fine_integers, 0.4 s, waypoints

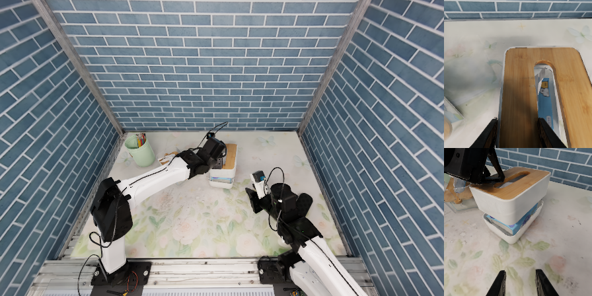R 257 -185 168, 76 42 -49, 48 -88 0, 31. L 411 -34 165, 67 -18 -72, -15 -98 12, 44. Camera -56 -59 797, 64 -1 -77, -1 -100 1
25713,-18523,16819,-24414,-6270,-14230,3125,41082,-3443,16499,27648,-1380,10991,4420

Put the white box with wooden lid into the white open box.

25709,-18517,16817,-24411,-6274,-14227,3252,40994,-3276,15591,27370,-1292,11294,0
